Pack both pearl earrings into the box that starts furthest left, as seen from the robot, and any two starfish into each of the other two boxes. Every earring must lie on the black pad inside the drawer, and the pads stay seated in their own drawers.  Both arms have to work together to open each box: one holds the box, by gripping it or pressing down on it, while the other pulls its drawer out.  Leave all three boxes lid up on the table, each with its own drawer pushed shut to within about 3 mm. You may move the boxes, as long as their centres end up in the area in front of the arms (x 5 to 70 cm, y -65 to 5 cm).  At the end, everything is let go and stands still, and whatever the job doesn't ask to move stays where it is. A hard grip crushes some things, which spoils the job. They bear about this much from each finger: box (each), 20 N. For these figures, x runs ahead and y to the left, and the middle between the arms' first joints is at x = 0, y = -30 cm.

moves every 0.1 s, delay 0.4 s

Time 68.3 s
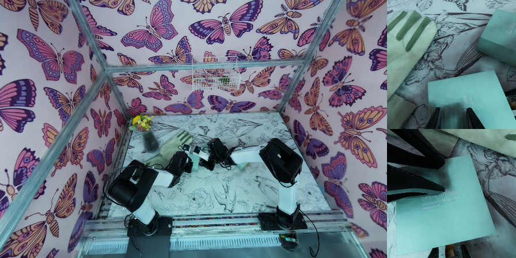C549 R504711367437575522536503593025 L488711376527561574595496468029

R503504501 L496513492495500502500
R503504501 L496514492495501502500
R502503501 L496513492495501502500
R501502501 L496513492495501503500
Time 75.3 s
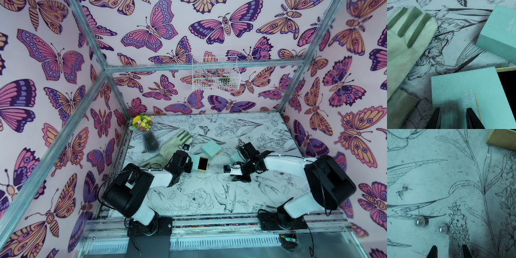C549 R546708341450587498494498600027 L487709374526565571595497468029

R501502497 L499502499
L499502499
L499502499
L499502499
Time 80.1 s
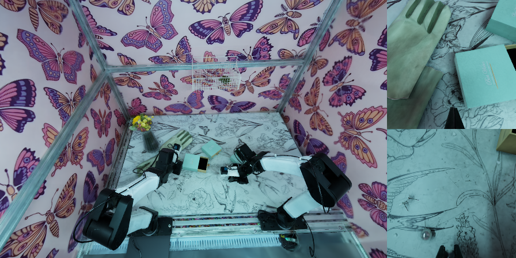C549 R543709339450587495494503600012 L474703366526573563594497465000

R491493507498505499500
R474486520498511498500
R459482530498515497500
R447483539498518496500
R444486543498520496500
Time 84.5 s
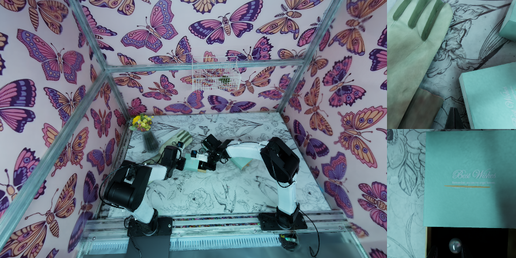C549 R508706360454589504518504598027 L478715376527573563593497463000

R552507460504493505500 L502502503
R547506463504493505500 L502502503
R543505464504492505500 L502500503
R532503474503495504500 L502498503
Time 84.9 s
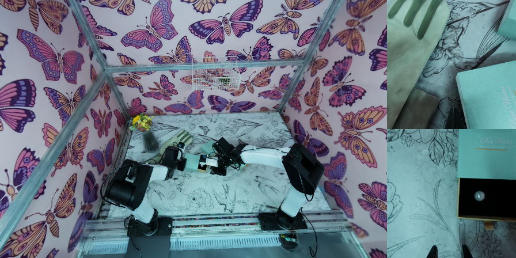C549 R527706344453588503514503599027 L478715376527573563593497464000

R524501482501499503500 L501497503
R511498492 L501498501
R504496497
R499494500501499503500
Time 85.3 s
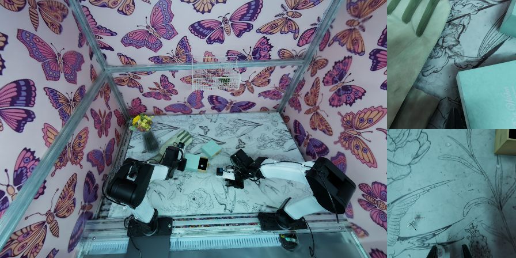C549 R542710332452588502510503599027 L478716377527573563593496464000

R498494500501499503500
R499494500501499503500
R499495500
R500497500
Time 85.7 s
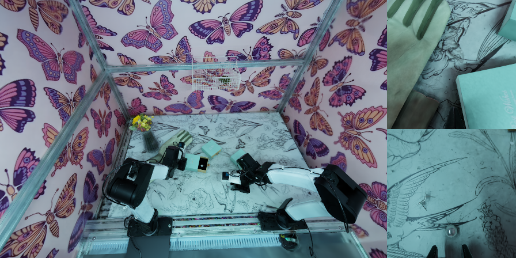C549 R544711331452588502511503599027 L478715377527573563593496464000

hold
hold
hold
hold
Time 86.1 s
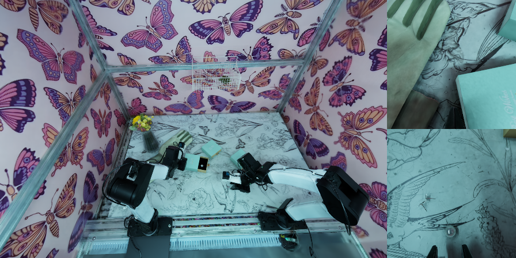C549 R544709331450587503510502599027 L478715377527573563593496464000

R494503504501501500500
R487506507502502501500
R483510510503501502500
R483513511503501502500
R492516505501501500500
R500518498499501497500
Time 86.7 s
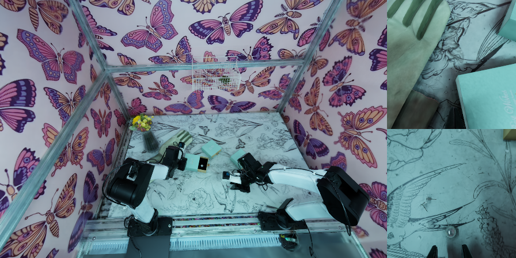C549 R542710332449586503510502600027 L478715377527573563593496464000

R502514496499501497500
R501509498
R499505501
R499504502
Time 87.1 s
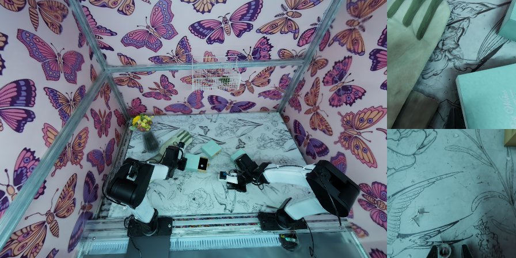C549 R540714333448586503509502600027 L478715377527573563593496464000

R499504501500501498495
R500504500500501498495
R500504500499501498492
R500502501500501498492
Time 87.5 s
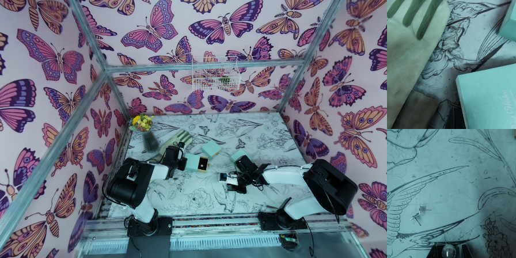C549 R541715332449586503509502600027 L478715377527573563593496464000

R501502500499501498492
R502502500499501498493
R502502500499501498494
R503502500499501499495
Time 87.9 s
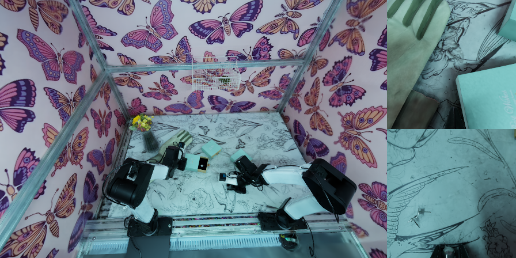C549 R540715332449586503509502600017 L478715377527573563593496464000

R503502500500500499495
R503502500500500499495
R507498495497500497506
R510495490495500495500
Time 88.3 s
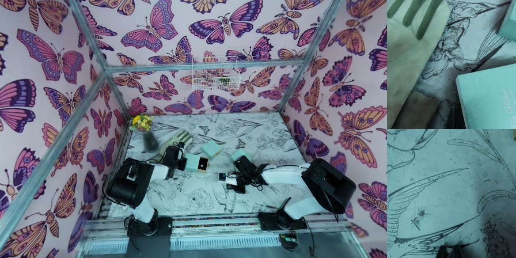C549 R540715332449586503510502600012 L478715377527573563593496464000

R505485495498500497500
R500476501501500501500
R496477504502500503500
R493481505503499504500
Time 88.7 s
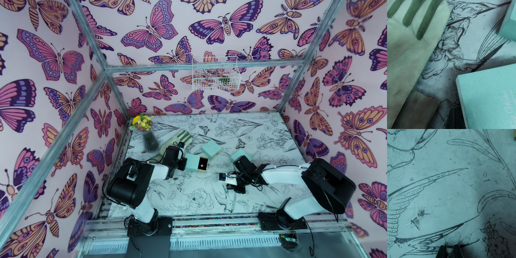C549 R541715332452587502510504599012 L478715377527573563593496464000

R494487503502499504500
R495489502502499504500
R494489503502499504500
R494489503503499505500
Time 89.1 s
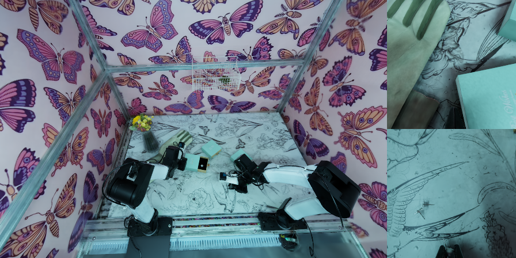C549 R542712332453588502511504599012 L478715377527573563593496464000

R494489504502499504500
R495491503502499504500
R496495501
R497498499
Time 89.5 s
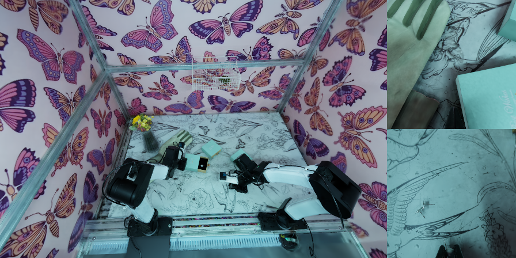C549 R542712331453588502511503599012 L478715377527573563593496464000

R498500499
hold
hold
hold
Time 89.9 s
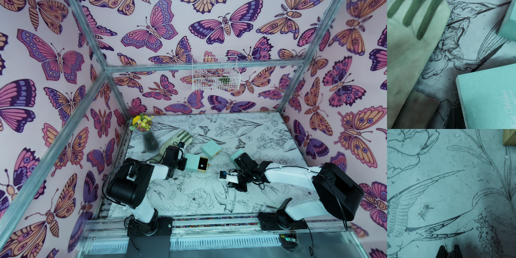C549 R541710332451587503510502599012 L478715377527573563593496464000

hold
hold
hold
hold
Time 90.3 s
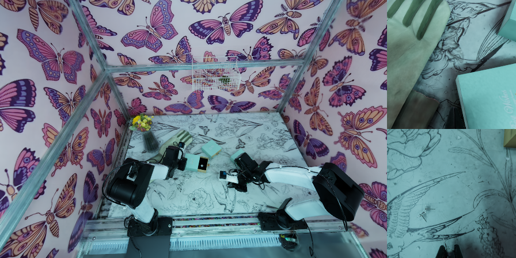C549 R540709332450587503510502599012 L478715377527573563593496464000

R501501499
R502502499
R499498502499501499500
R496495505498501498500
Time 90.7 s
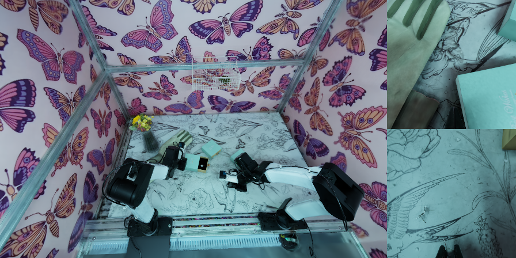C549 R540709332450586503510502600012 L478715377527573563593496464000

R484489520498502498500
R474484534498504498500
R464483546498505498500
R462484550497507497500
R460488552496507496500
R460492552496507495500
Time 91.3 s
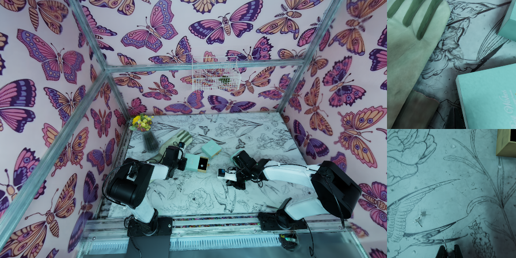C549 R536706338450586503510502600012 L478715377527573563593496464000

R462499550497507496500
R464505546498506496500
R476513531498504497500
R485518518499503497500
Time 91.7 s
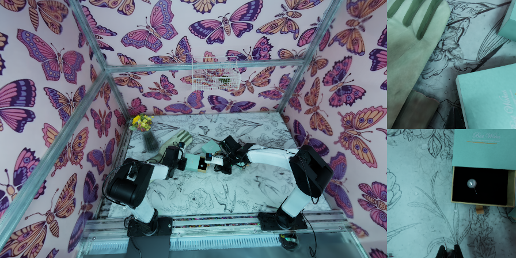C549 R518700359449586506515502599012 L478715377527573563593496464000

R496515505498502497500
R497509503499502498500
R497504504
R497502504
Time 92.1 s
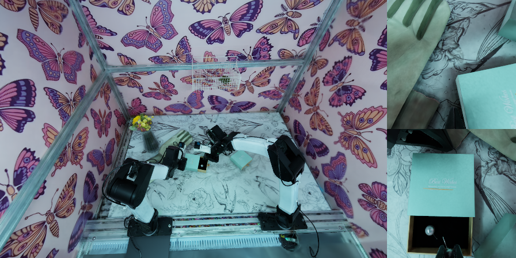C549 R510702369449586506517503599012 L478715377527573563593496464000

R497502504
R497502504
R497502503
R499503501
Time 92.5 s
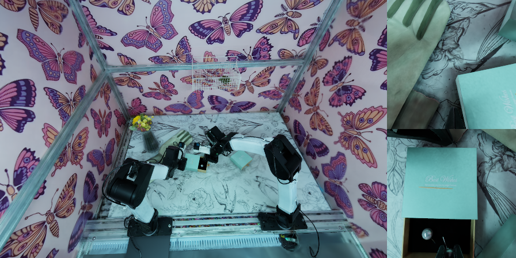C549 R510703369450586506517503599012 L478715377527573563593496464000

R500502501
hold
hold
hold
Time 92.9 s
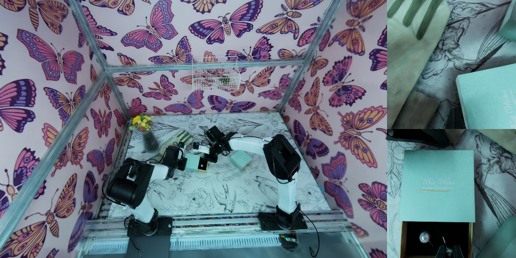C549 R509704370451587507518503598012 L478715377527573563593496464000

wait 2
R497503501
R494506502501500500500
R493510502502500501500
R493512502
R497513499
R503517495499500499500
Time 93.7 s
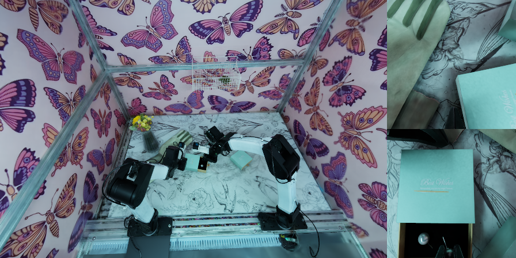C549 R508705370451587507519502598012 L478715377527573563593496464000

R505515493498500498500
R505512493497500498500
R504508494
R503506495
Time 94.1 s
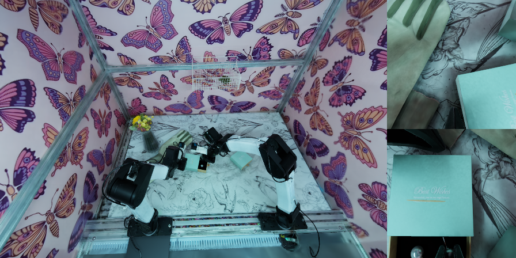C549 R506707371449586509519500598012 L478715377527573563593496464000

R503506495498500499516
R503506495498500499516
R503506495499500499510
R503505495
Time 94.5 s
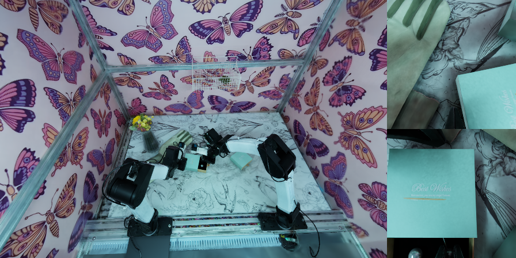C549 R507708371450586509519501598012 L478715377527573563593496464000

R502503497
hold
R502493497499500499500
R503487495498500498500
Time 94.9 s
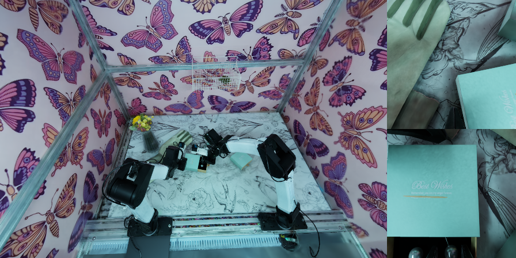C549 R508710370451587508519502598027 L478715377527573563593496464000

R503476496499500501500
R502465497501499505500
R505457498506499515500
R507452499510499524500
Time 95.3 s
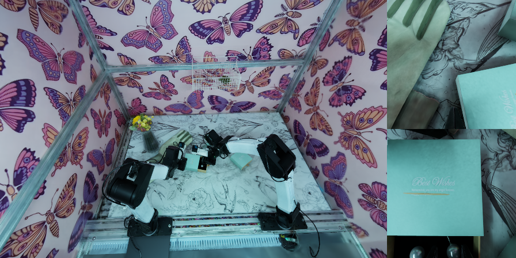C549 R508710369452587506519503598027 L478715377527573563593496464000

R514462495511499528500
R515472501512500528500
R508490507513500523500
R500502512513500519500
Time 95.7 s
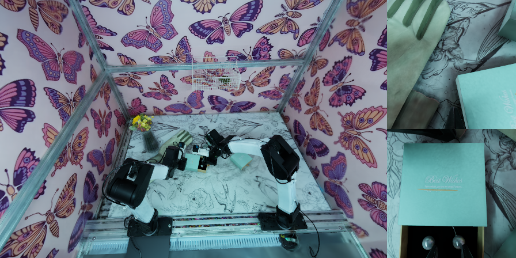C549 R512705365444582508518503598027 L478715377527573563593496464000

R499513508507500510500
R505523501500500502500
R505517500
R504507501
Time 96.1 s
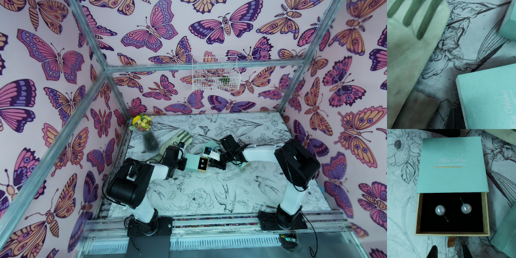C549 R518707363432572513520501598027 L478715377527573563593496464000

R501497504
R500495505
R501495505
R501496504
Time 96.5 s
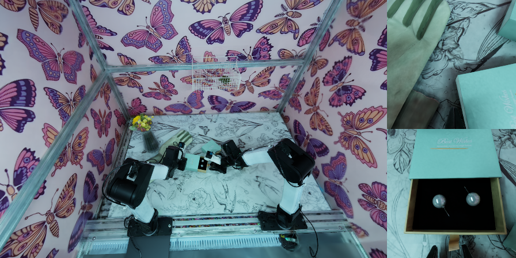C549 R519714361432573512520503598027 L478715377527573563593496464000

R500496502
R499497501
R499498500
R499498500
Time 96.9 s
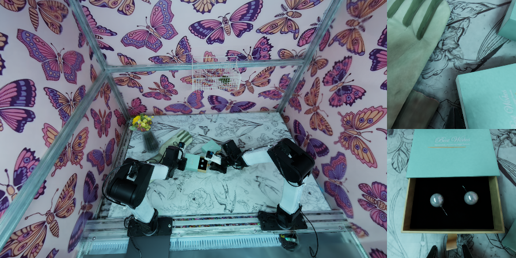C549 R519713363432572513521503598027 L478715377527573563593496464000

hold
hold
hold
hold
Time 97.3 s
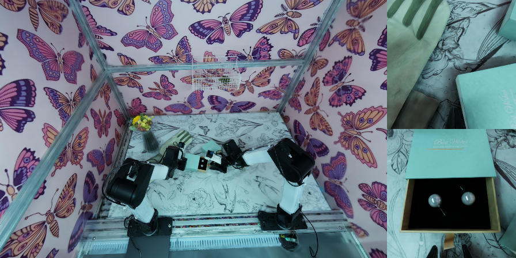C549 R519713363431571512520502598027 L478715377527573563593496464000

hold
R495498502 L502500500500500500490
R491498504500501500500 L503500500
R491498505 L506500499
R493498506 L508500499
R495501503 L506500500
R496503501 L503500501
R496503501 L501500502
R497503501 L501500502
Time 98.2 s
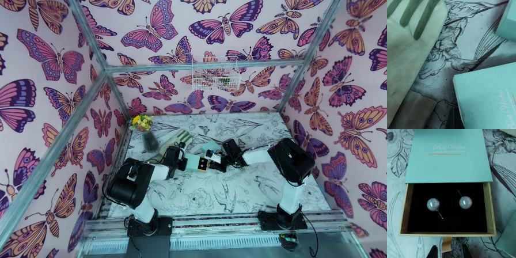C549 R518712364430570513520501598027 L480715377527573563593497463000

R494504503 L501500502
R492505504498503498500 L501500502
R483504505498503498500 L501500502
R475503506499503499500 L501500502
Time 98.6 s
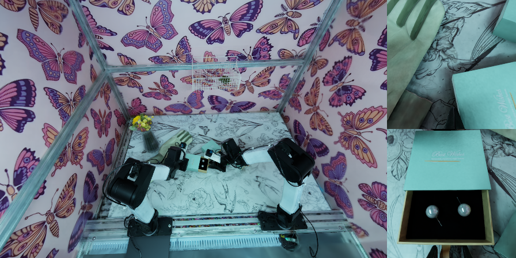C549 R517711364430570513520501598027 L480715376527573563593497464000

R471503507499502499500 L501500502
R471504508498503498500 L501500502
R476503507499501499500
R481501505500500499500
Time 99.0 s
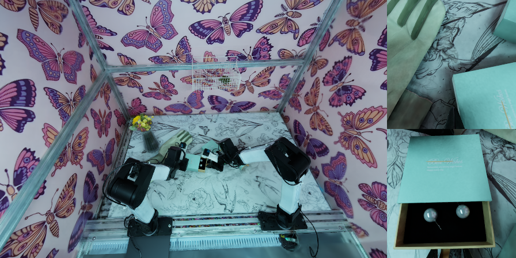C549 R512712366431571514521502598027 L480715376527573563593496464000

R490501501 L502500499
R491500500 L503501498
R498498498 L497504495497505500500
R504497496502498502500 L490508493495507500500
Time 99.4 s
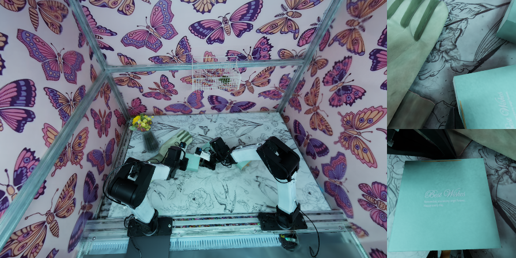C549 R504713368432572514522502597027 L480715377525573564594498466000

R507498496501498502500 L487492498497504500500
R511499495 L486475503501501500500
R509495497 L491473505
R505492499502499502500 L494477506504499500500
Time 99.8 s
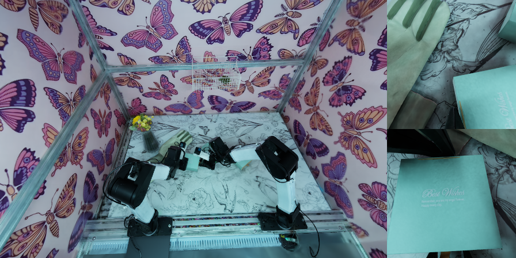C549 R504713368432572514523502597027 L479715377527573563593497464000

R504491500502499502500 L494492501
R504491500 L493499498
R504491500 L493498499
R504491500 L493497500
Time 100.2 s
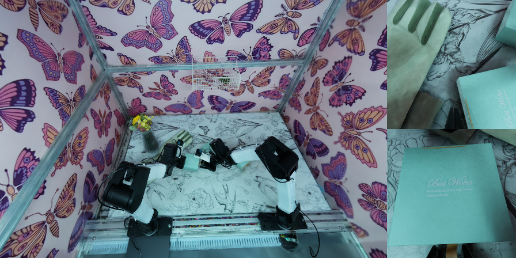C549 R505715366432573512522504598027 L478709379529572563593495463000

R502491501 L494496501
R500493501 L495496501
R500497500 L497497501
L498500500
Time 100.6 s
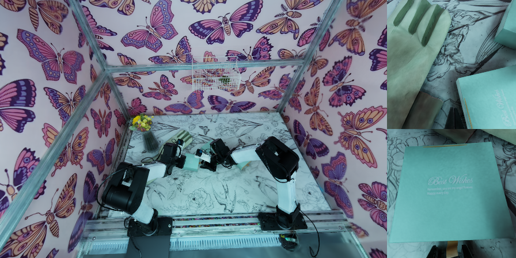C549 R506714366432572513522503598027 L477710378529573562593495463000

L498501500
hold
hold
hold
